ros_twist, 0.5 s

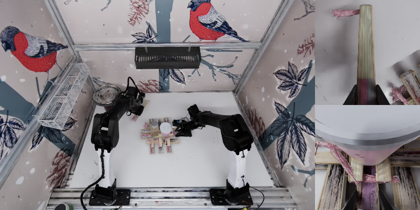R 357 -62 23, -6 70 -71, 100 5 -3, 31. L 500 190 76, 37 -20 -91, -46 -89 0, 27. Camera -116 55 895, 63 1 -77, 0 -100 -1

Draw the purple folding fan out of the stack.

right_twist: {linear: {x: 0.002, y: 0.001, z: 0.002}, angular: {x: 0.00, y: 0.00, z: 0.00}}
right_gripper: {position: 0.029}
left_twist: {linear: {x: -0.115, y: 0.058, z: 0.017}, angular: {x: -0.01, y: 0.03, z: 0.45}}
left_gripper: {position: 0.026}
